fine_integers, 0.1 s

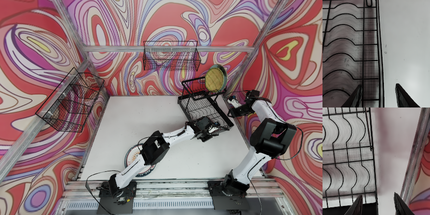R 433 -455 117, 36 6 -93, 25 -97 3, 50. L 301 -259 61, 20 -62 -76, -95 -32 1, 50. Camera -51 62 794, 63 0 -77, -1 -100 0
43300,-45493,11676,-30461,-3948,-5753,4982,30054,-25889,6071,21228,-15213,7818,5010

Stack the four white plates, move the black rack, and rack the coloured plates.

43013,-45011,8985,-30018,-4749,-5064,5086,30016,-25924,5853,21233,-15237,7725,5110
